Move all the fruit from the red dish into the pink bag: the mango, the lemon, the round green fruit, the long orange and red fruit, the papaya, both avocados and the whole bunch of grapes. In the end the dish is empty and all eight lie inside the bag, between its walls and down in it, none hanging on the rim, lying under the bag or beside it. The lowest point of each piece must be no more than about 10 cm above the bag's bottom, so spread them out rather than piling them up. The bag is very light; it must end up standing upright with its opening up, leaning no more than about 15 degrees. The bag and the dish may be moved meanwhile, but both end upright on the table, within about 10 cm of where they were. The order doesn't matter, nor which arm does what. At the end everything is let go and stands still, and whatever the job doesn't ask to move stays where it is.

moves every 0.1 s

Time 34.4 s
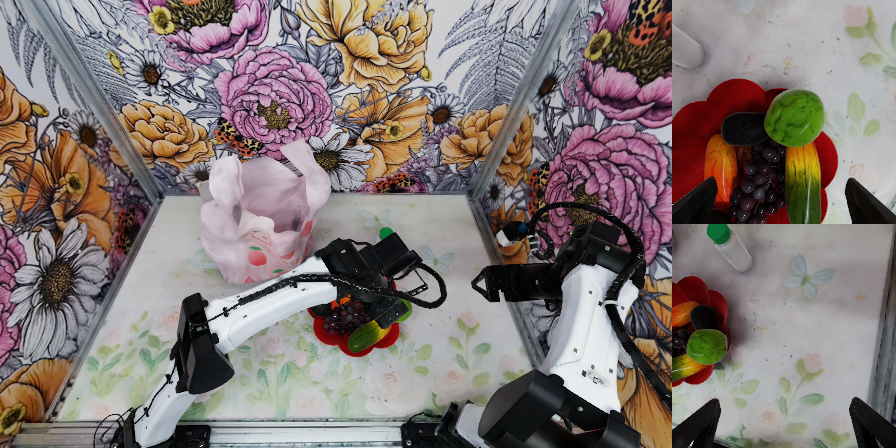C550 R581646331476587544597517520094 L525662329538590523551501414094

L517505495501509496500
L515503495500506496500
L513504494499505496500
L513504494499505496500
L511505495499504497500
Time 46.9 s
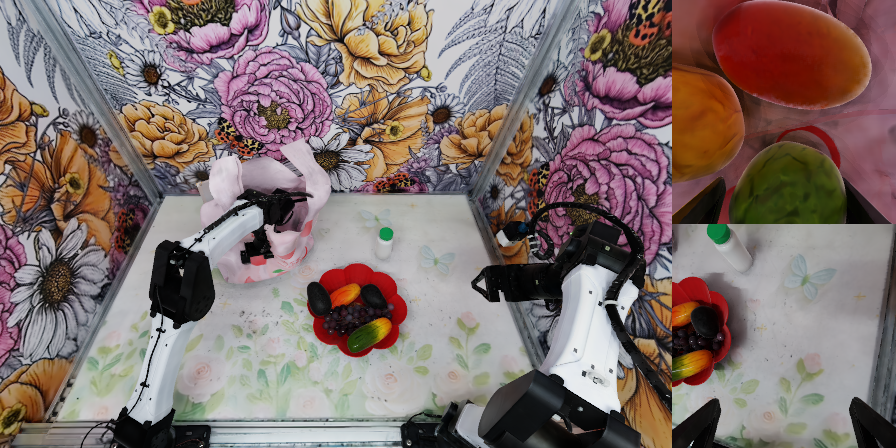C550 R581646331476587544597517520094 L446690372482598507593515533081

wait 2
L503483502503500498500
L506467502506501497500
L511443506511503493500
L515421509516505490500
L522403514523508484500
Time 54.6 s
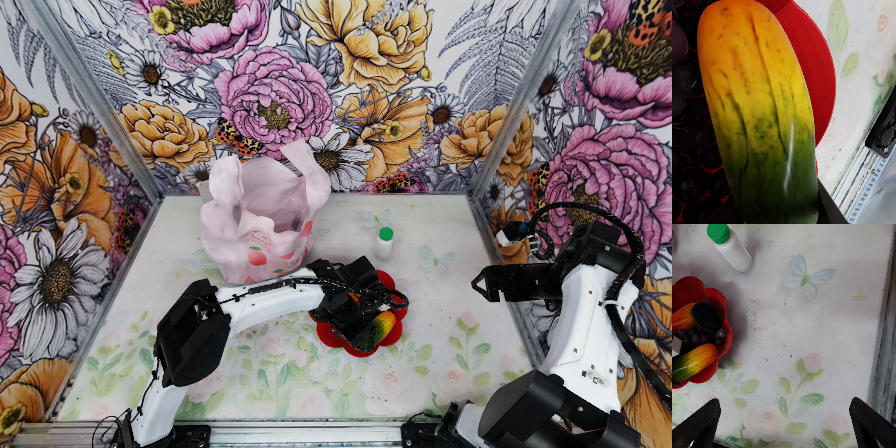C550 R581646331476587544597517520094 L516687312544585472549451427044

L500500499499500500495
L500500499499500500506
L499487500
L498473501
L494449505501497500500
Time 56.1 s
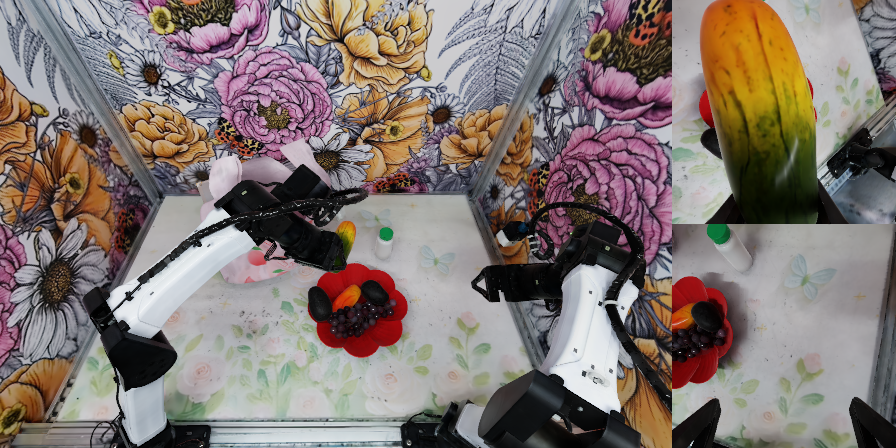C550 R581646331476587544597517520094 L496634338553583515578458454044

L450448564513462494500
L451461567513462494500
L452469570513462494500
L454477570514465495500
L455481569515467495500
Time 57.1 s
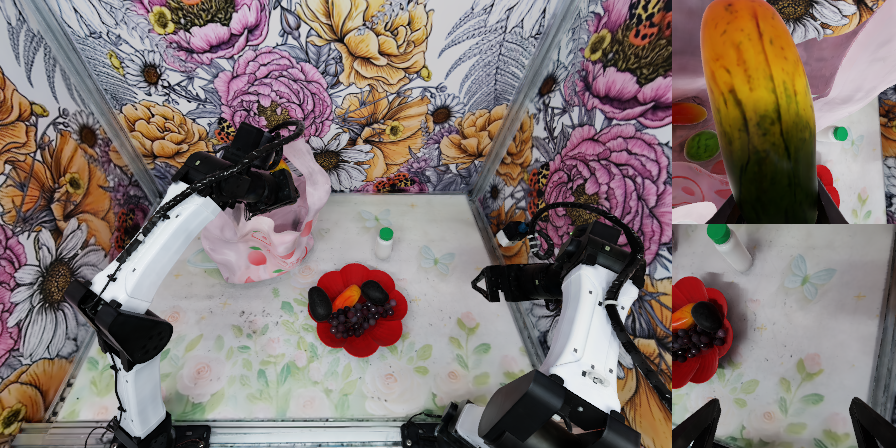C550 R581646331476587544597517520094 L471626374533574559591458502044

L492488510505495499500
L492489509505496499500
L492488508505496499500
L492487507505497499500
L494489505504498499500
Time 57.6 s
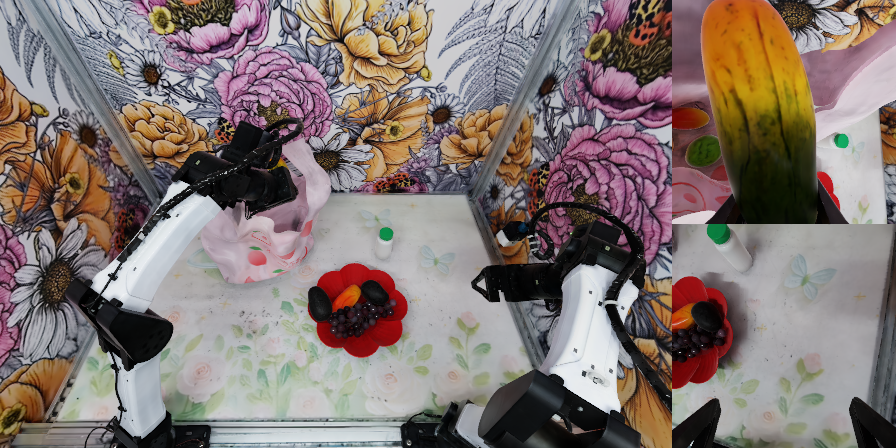C550 R581646331476587544597517520094 L470626376531573561590458504044

L496490502503499499500
L499491499
L500492498
L500493498
L500493498
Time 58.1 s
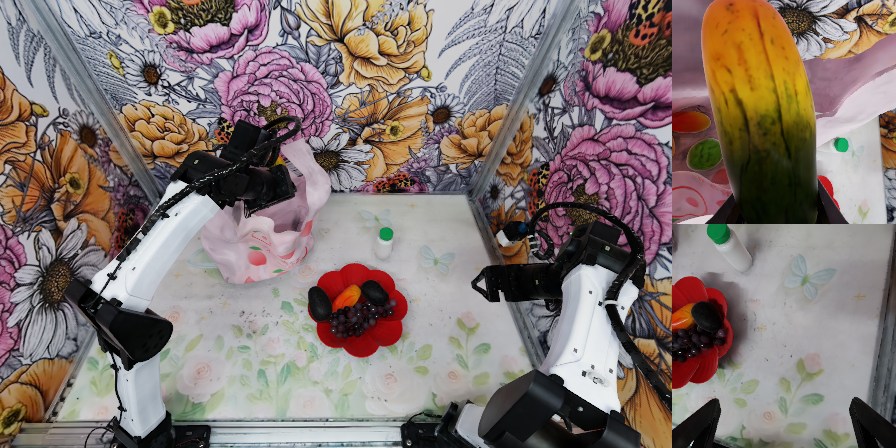C550 R581646331476587544597517520094 L469625377531572563590457504044

L500494498
L500494497
L499496497
L499497498
L500499498
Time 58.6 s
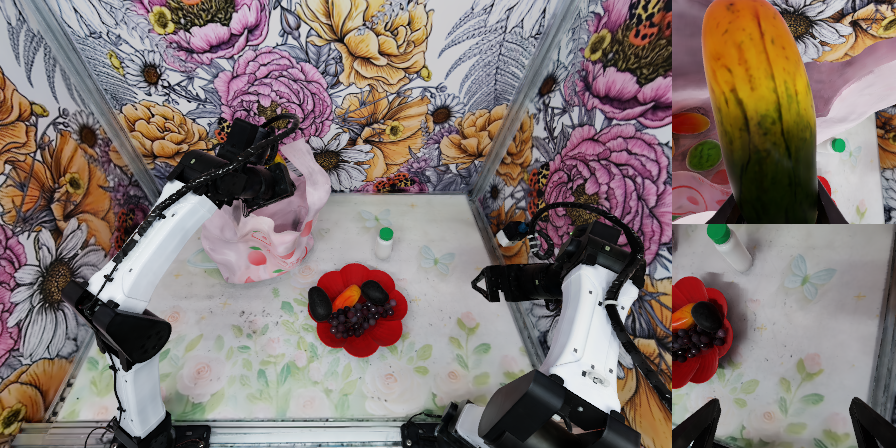C550 R581646331476587544597517520094 L469623376531571564590457504044

hold
L500502499
L500502499
L501502499
L501503499
L500503499
L500502499
L491510507496495499500
L482518515493491497500
L477539520486486496500
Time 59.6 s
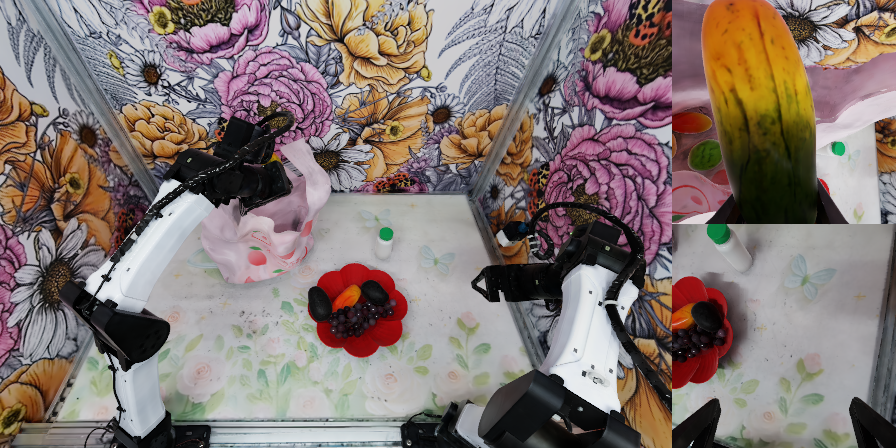C550 R581646331476587544597517520094 L467623377531570564589455507044

L478558522479482495500
L496582513471483495500
L511598501465484496500
L520601494466487496500
L523596494470487496500
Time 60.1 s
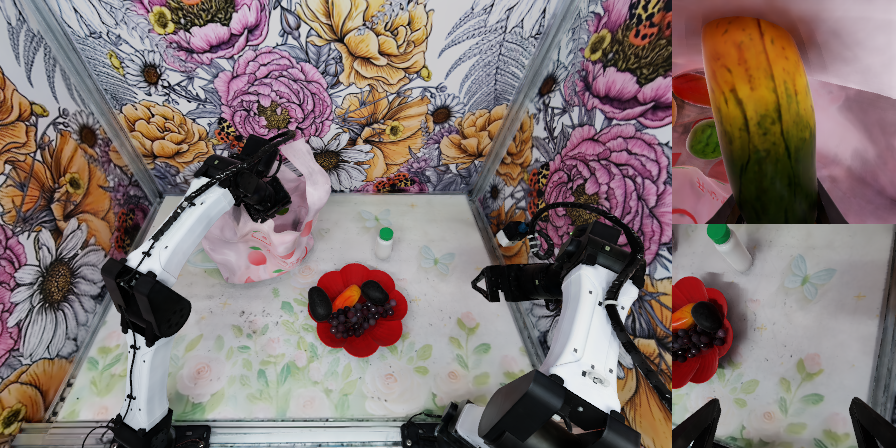C550 R581646331476587544597517520094 L463649383522586546581458541044

L523586496476490497500
L521584497480492499500
L515581499484495501500
L510577499487496502500
L502566495490498502500
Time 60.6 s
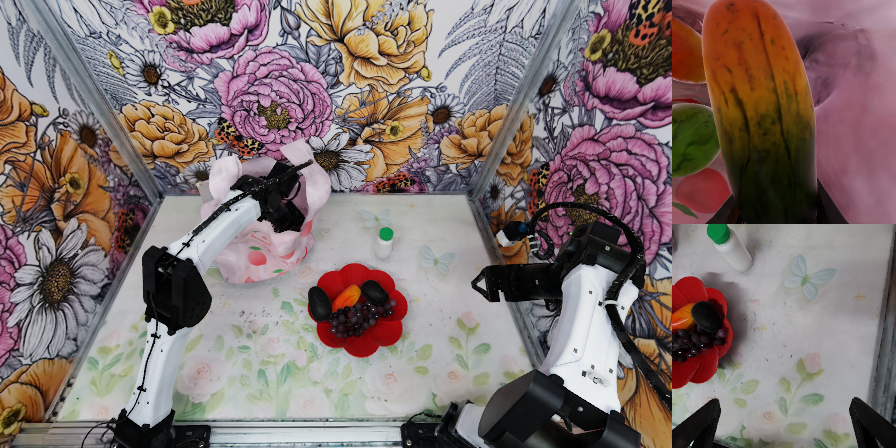C550 R581646331476587544597517520094 L468673383520593531576465555044

L497556491492499502500
L494541489494500501500
L494522491496500500500
L496506494
L496497496
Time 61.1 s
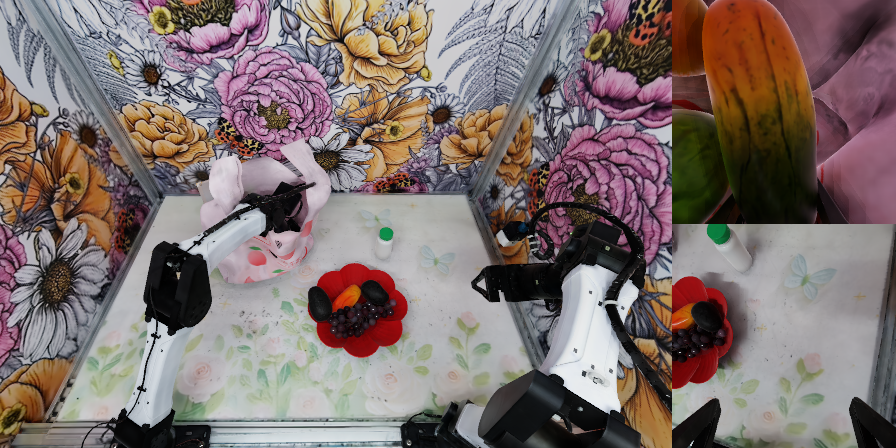C550 R581646331476587544597517520094 L467687379518595525577470557044

L495496495
L495499496
L495503496498500501514
L495505495498500501511
L495505495497500501506
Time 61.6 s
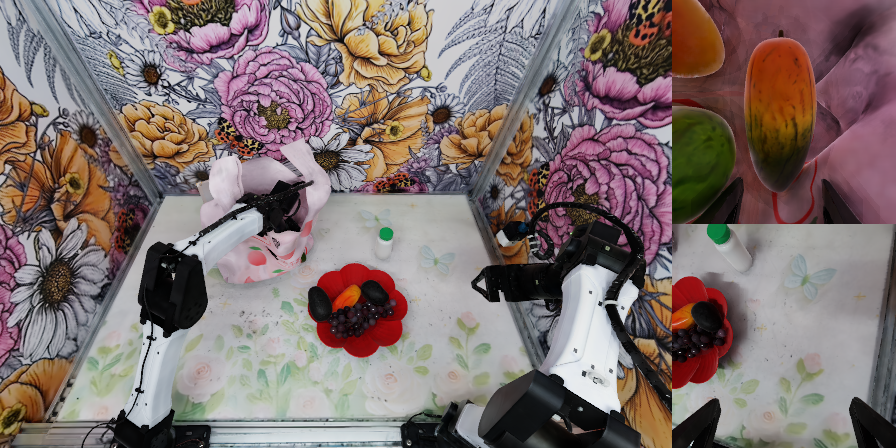C550 R581646331476587544597517520094 L467685379519594526576469557055

L496505495
L497502497
L498502496
L499502496
L499502497
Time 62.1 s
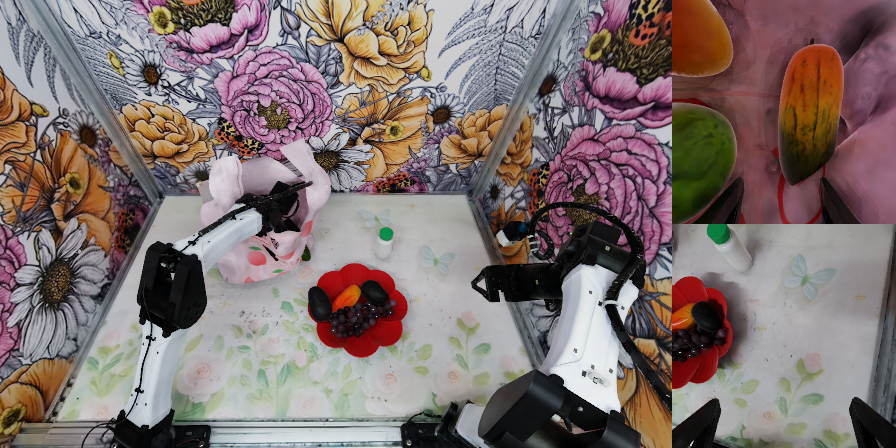C550 R581646331476587544597517520094 L466686379519595525576470558055

L500502498
hold
hold
hold
hold
L498485499
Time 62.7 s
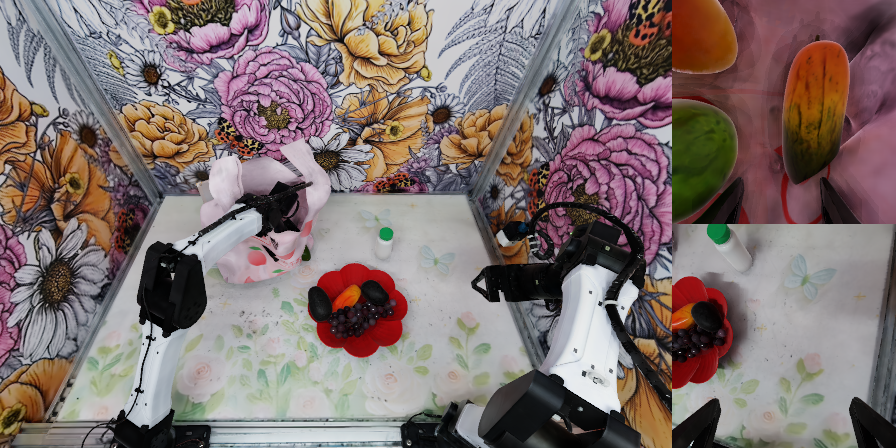C550 R581646331476587544597517520094 L466686378518595524576471558055

L495470496501500500500
L492445496505498500500
L489422498509496499500
L489406504516493499500
L489401509520490500500
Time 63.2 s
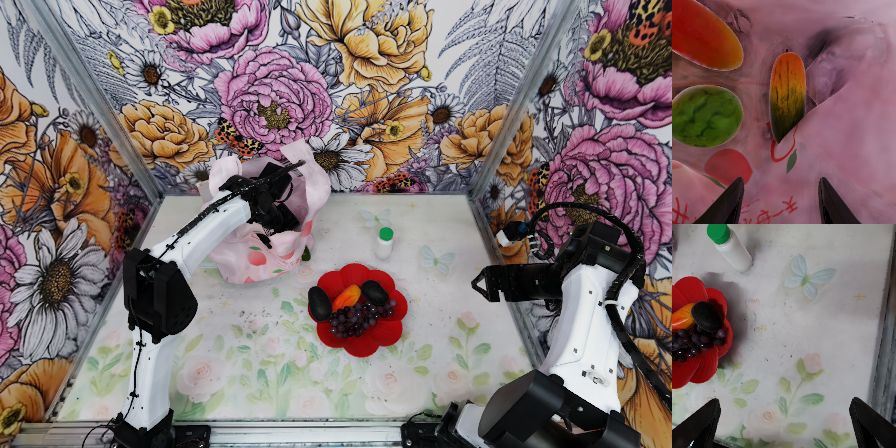C550 R581646331476587544597517520094 L464664378520592533575464556055

L494407506523489500500
L499415503524488500500
L509423491523490499528
L521422483525492499528
L532436466520496501514
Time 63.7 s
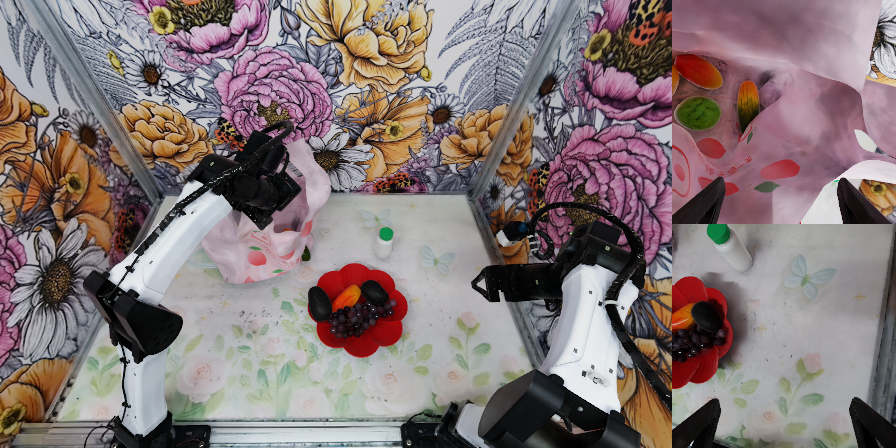C550 R581646331476587544597517520094 L468633374518579559570448548082

L538449454516499502500
L534473442507501508500
L527492435500501512500
L518513433495501518500
L512526432493500522500
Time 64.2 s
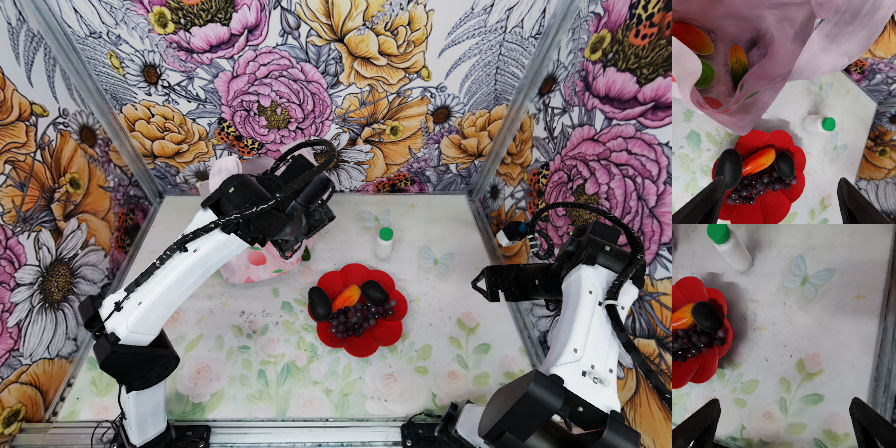C550 R581646331476587544597517520094 L485625348516578560581455538082

L511540438493500524500
L512552444493501526500
L515566455495501527500
L519572463497501527500
L518575475500499525500
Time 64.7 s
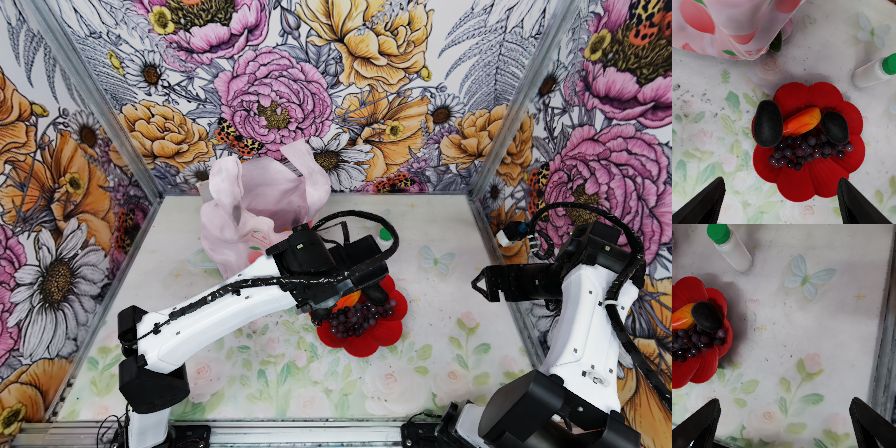C550 R581646331476587544597517520094 L493644325496586552593484533082

L514572485502497522500
L504559500505494517500
L499548510507493513500
L497529513508494508500
L498517511507495505500
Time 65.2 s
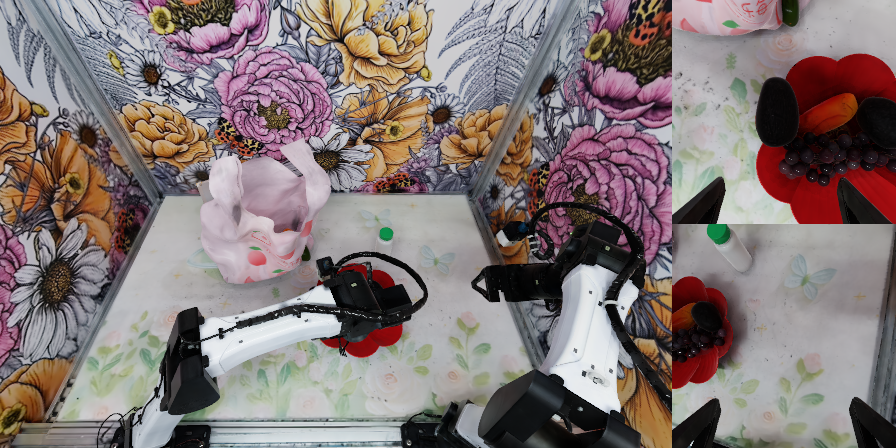C550 R581646331476587544597517520094 L496663322481583552594500535082

L498510509506496503500
L498508507504497504500
L497509506504498504500
L497509506503498505500
L497508505502498504500
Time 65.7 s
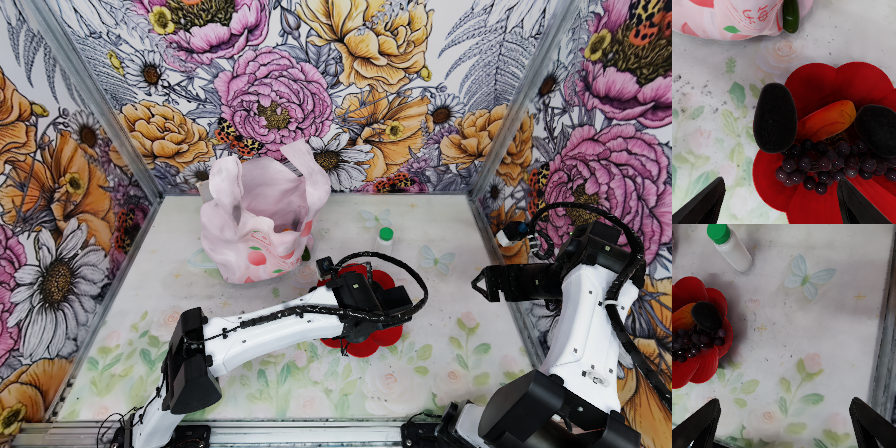C550 R581646331476587544597517520094 L496664323480582554593499537082

L498507503501499503500
L498502501
L498498500
L499498499
L499499499
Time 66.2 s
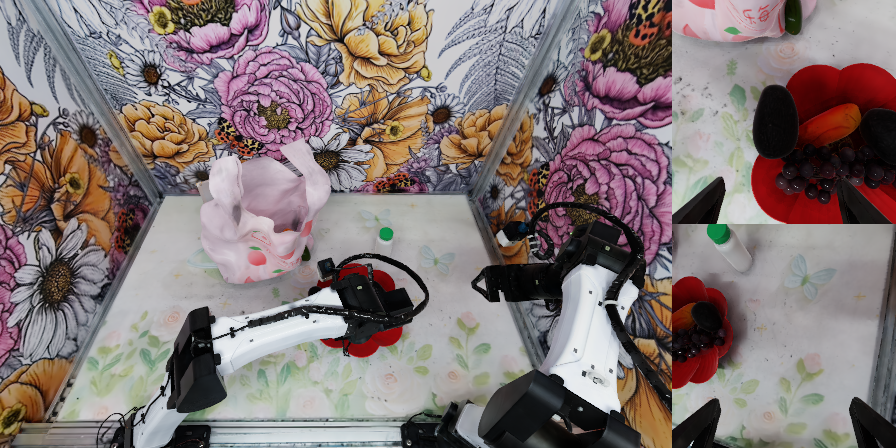C550 R581646331476587544597517520094 L496666324477580555593501538082

L499499499
L499499499
L499499499
L499499499
L499499499
L499498499
L499498499
L500498499
L500498500
L500497500
L500497500
L500497500
L500497500
L494507507500499499495
L488516515500499499495
L484528524500499499492
L488535530501499497495
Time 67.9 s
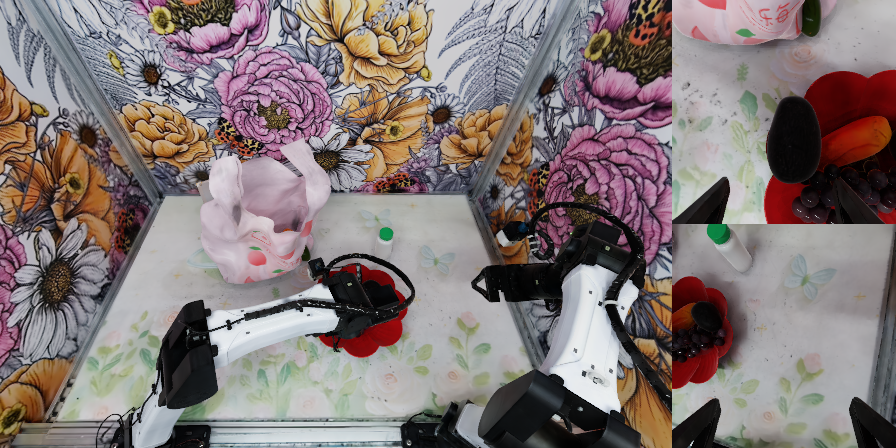C550 R581646331476587544597517520094 L490670326473580553592505540076

L495534529502501496500
L501531525503502495500
L507520519503503495500
L507513514502503496500
L507508511502502497500
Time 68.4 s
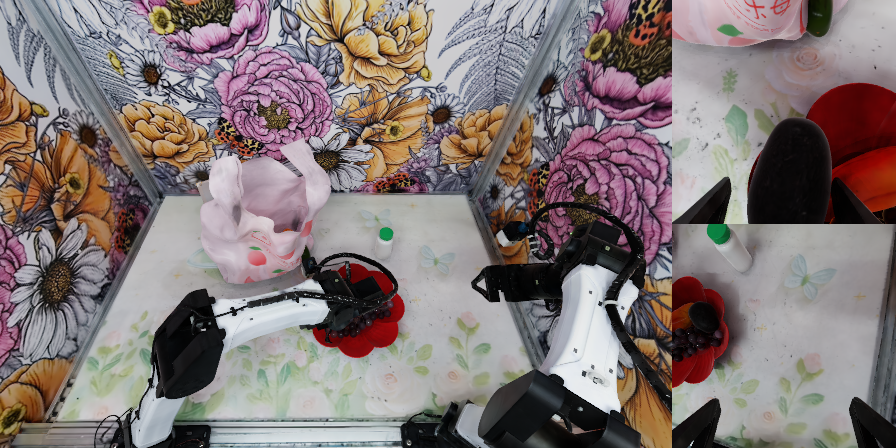C550 R581646331476587544597517520094 L485682335473581553591504541073

L506508508502502498500
L505507505
L504506504
L504504504501501499495
L504503504501501499495
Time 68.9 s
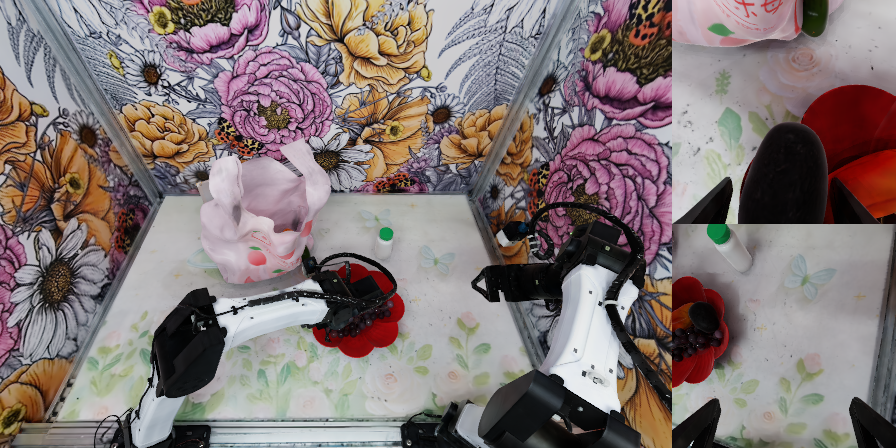C550 R581646331476587544597517520094 L486683336475580554592502540071

L504503503501501499492
L504503502501501499492
L503503502500500499492
L502502501500500500492
L501502501500500500492
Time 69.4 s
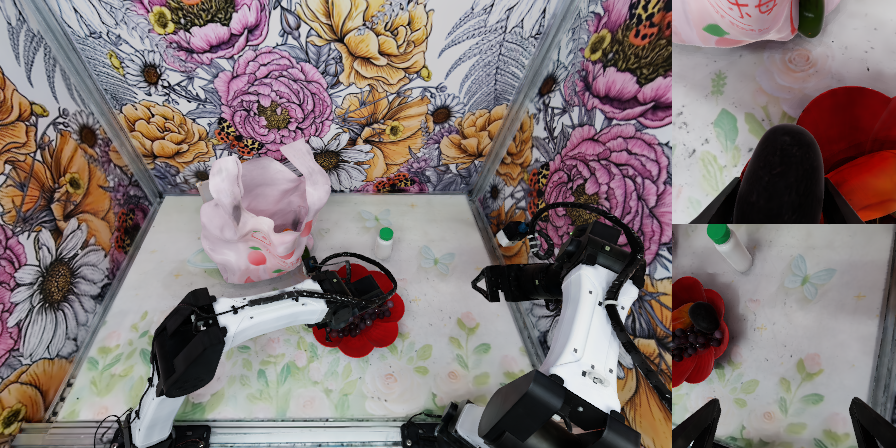C550 R581646331476587544597517520094 L486683337476580554592501540058

L501502500500500500492
L501502500500500500492
L501502500500500500492
L500502500500500500495
L500502500500500500506
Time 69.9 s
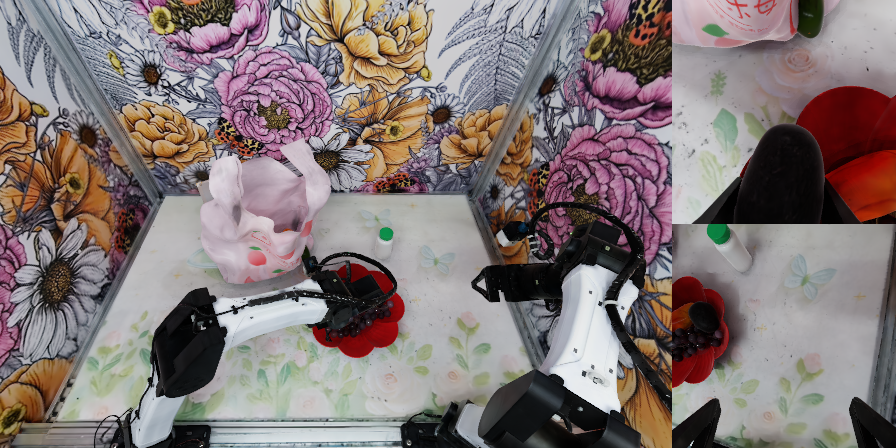C550 R581646331476587544597517520094 L486683337476580554592501540055

L502489495500501500500
L504476490499503500500
L506449487499506498500
L507425485499508496500
L502406488499511491500
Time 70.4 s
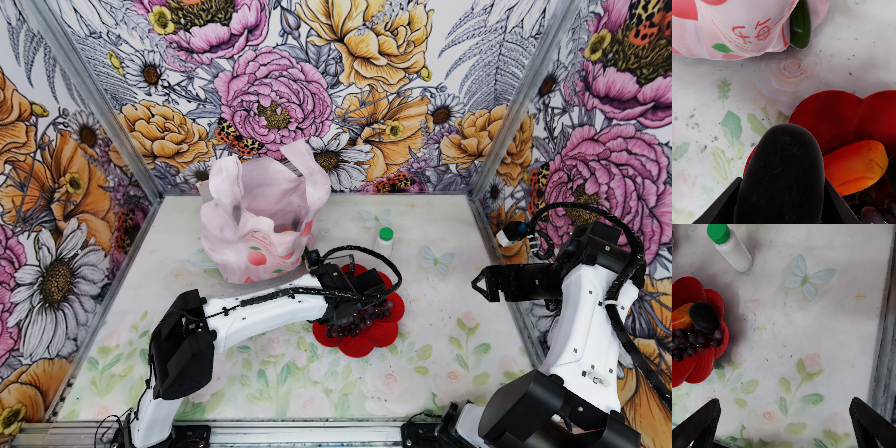C550 R581646331476587544597517520094 L488676336477581555593501537055

L494398491498512489500
L484402501497513488500
L480409510497513487500
L476422526498513487500
L479431535500515485500
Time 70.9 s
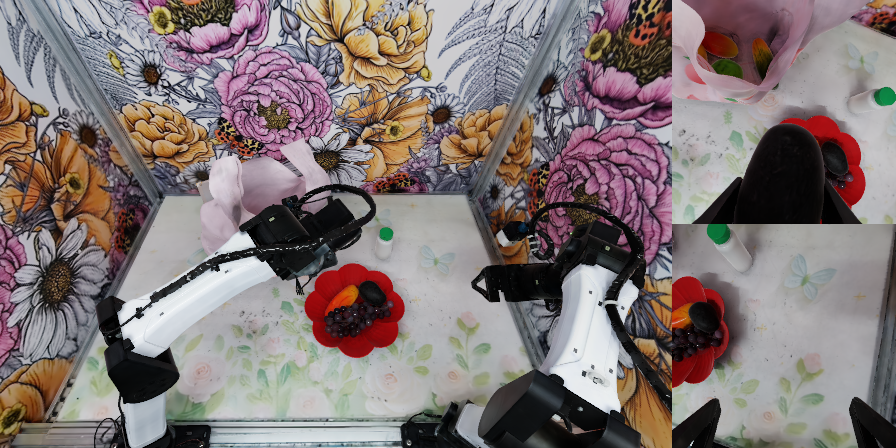C550 R581646331476587544597517520094 L484637341500581558595482526055

L482448549504515484500
L487461559507515483500
L488477561508515484500
L491480562510515484500
L494485552509515487500
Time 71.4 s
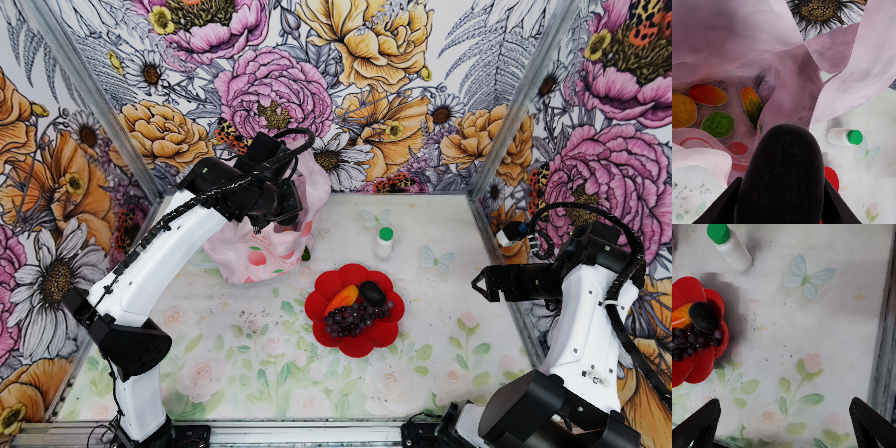C550 R581646331476587544597517520094 L469625367519576562592464516055

L496490543508514490500
L506495527506512493500
L514497515504510495500
L517497507503508495500
L516496504503506496500
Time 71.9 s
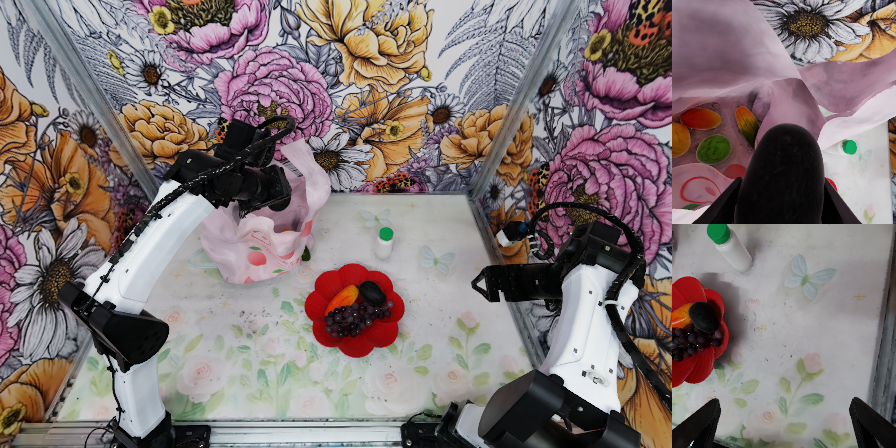C550 R581646331476587544597517520094 L465625375526573563591460509055

L514495504503505496500
L512495504503504496500
L511496504502503497500
L508498503501502498500
L505499501
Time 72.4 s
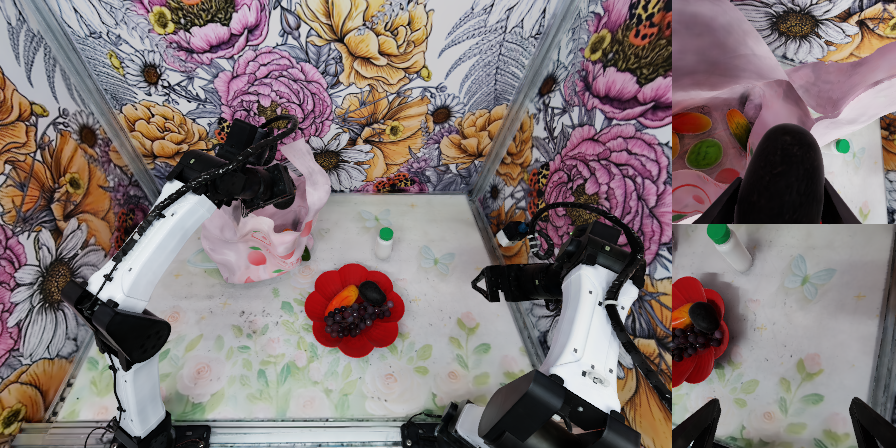C550 R581646331476587544597517520094 L468625376530572563590458505055

L502497500
L500493499
L499493500
L499493499
L499495499
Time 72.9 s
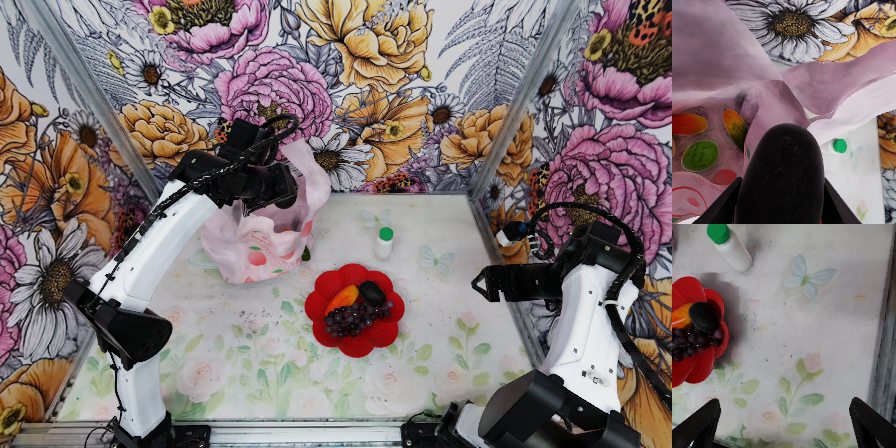C550 R581646331476587544597517520094 L469624377531571563590457504055

L499498499
L498500498
L499500498
L499500499
L498500499
L498500499
L498500499
L498500499
L498500499
L498500499
hold
L490505507498492497500
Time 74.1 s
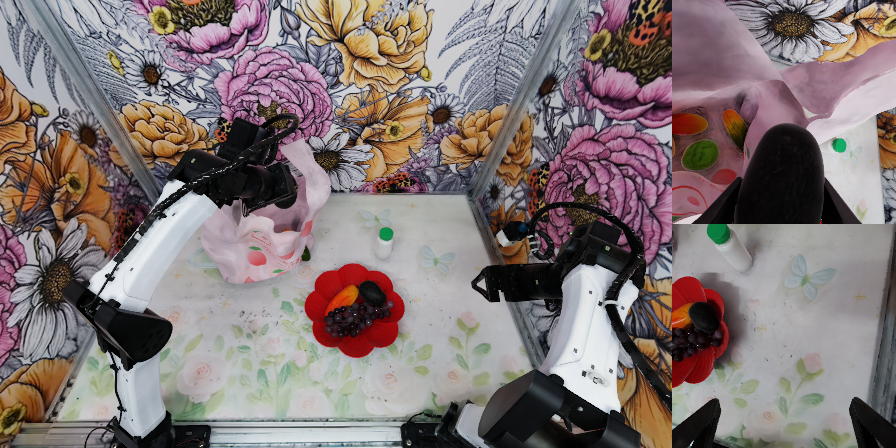C550 R581646331476587544597517520094 L469624377531571563590457505055

L482511515496485494500
L476524523493475489500
L471537531490467486500
L476550533489462482500
L484555533490460480500
